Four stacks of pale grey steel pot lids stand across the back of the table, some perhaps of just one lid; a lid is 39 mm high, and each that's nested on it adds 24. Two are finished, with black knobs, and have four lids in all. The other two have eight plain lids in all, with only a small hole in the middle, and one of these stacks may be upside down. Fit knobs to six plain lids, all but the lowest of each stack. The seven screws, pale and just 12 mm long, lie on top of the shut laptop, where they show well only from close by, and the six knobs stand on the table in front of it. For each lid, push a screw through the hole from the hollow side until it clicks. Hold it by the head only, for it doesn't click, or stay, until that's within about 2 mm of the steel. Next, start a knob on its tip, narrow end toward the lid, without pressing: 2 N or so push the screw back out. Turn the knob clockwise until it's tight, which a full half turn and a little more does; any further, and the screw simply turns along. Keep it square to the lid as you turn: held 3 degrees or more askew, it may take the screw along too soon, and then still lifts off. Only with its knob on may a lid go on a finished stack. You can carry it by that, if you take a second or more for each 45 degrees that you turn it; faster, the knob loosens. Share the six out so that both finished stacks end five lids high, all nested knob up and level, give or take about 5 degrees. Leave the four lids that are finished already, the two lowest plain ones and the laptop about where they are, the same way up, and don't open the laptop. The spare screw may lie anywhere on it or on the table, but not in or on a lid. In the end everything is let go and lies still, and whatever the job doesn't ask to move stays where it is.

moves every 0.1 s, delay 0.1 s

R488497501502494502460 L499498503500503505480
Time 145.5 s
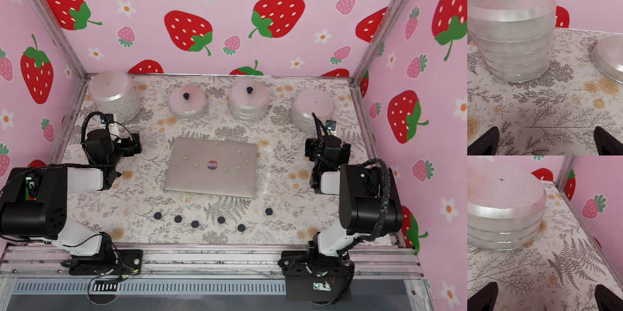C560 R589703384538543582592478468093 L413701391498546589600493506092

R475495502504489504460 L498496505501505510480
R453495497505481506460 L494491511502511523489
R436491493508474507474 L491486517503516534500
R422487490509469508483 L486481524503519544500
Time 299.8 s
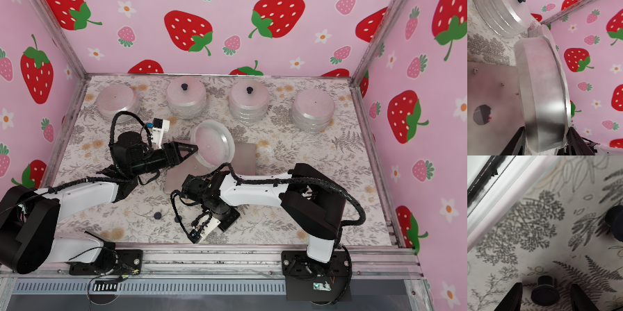C560 R495719319500600500430500571047 L477680362587524544539412473042

hold
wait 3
R501501500500500499468
R501500500500500499468 L500500501
R501500500500500499483 L499501502502498501490
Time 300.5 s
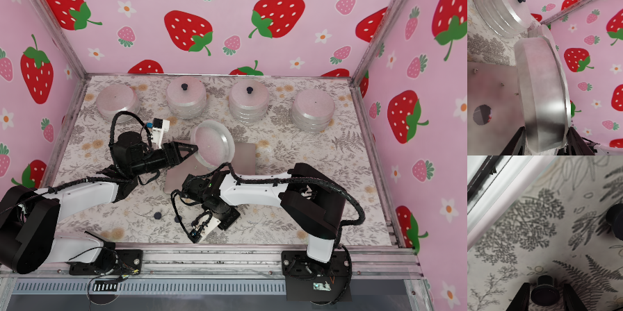C560 R495719319500600500430500571028 L477680362587524544539412473042

R501501499500500499494 L498501504503497502490
R501500500500500499494 L499502504511498507490
R501500499500500499493 L500503503518499512490
L502504501528502519490
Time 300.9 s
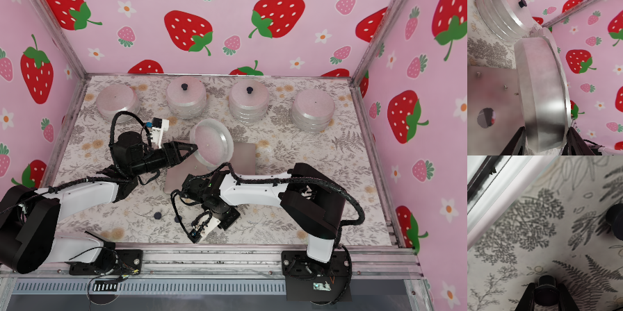C560 R495719319500600500430500571023 L476680363585525546542414469042

R501500499499500500504 L504505499536504524490
L506506497540506528490
R501500499499500500490 L505507496543507530490
R501499500 L504509496543507532490
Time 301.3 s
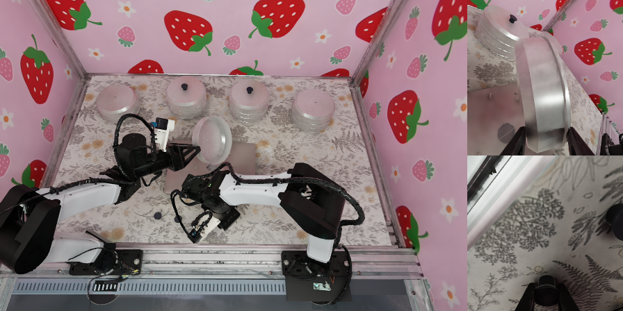C560 R495719319500600500430500571023 L478681363582526551555439442042

R501499500500500500504 L503510495544508533490
R502491499500500501500 L503509495543508534490
R503483498501500503500 L503510495543508534490
R509466498501499505490 L503510495543508535490
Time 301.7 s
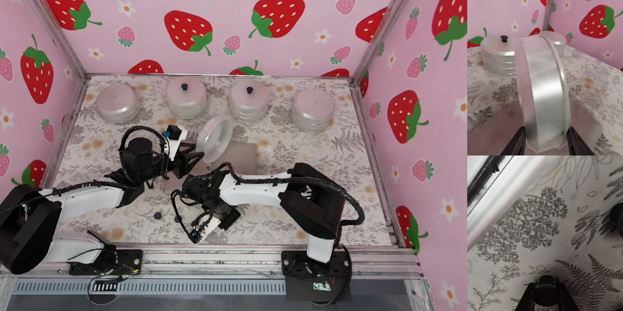C560 R496719319501600500430501571023 L480682362580527554559486421042

R513449499502499508490 L502510495542508535490
R525434501502497508504 L502510496541508535490
R534429502501494507500 L502510496541508536490
R534427511501491507500 L503511496540509536490
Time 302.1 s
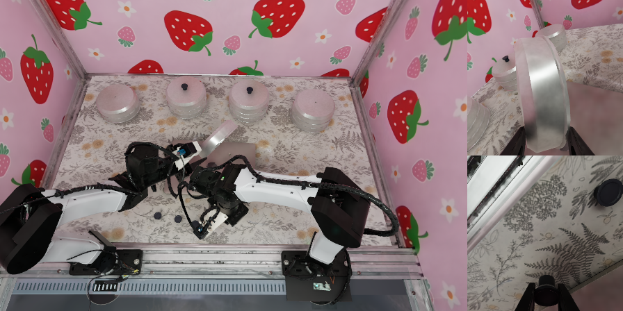C560 R501705320496600503430495571023 L483683361576528558547537420042

R532427519501489507500 L503512496540509537490
R522433534504486508500 L502512496539509537490
R514439544506484509490 L502512495539509537490
R498452561511483509490 L502511495538509537490
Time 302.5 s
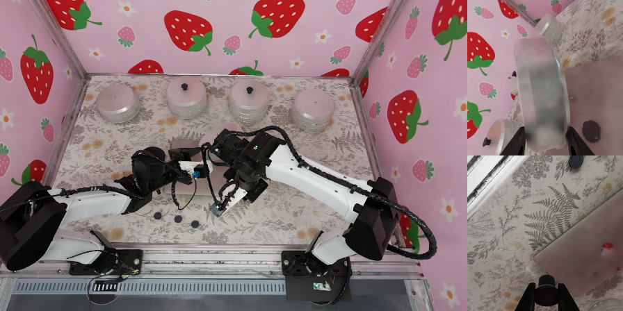C560 R510682331487599508428485568023 L485686359573530561519577440041

R483463575515482509504 L502511495538509538490
R474486576514483506500 L502511494536509537490
R470499572514485505500 L502511494535509536490
R472510552511488505500 L502513492527509529490
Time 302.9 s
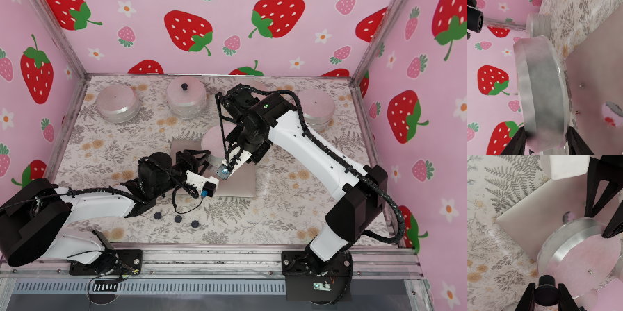C560 R508673354481597517422475557023 L487688358570530564484595473041

R475514537509491505500 L502514490519509523490
R481513521507494505490 L500512492511506515490
R486513513505496504504 L499509494506504509490
R493512504501497502500 L498508495502502505490
